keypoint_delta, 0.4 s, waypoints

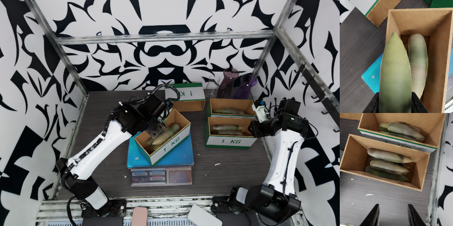R 365 688 394, -10 87 48, 98 0 19, 36. L -66 661 395, 17 87 46, 72 20 -66, 37. Camera 959, -1 82 57, 100 1 0

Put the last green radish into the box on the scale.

R500500500496501499505501501 L504569503479489528532505478
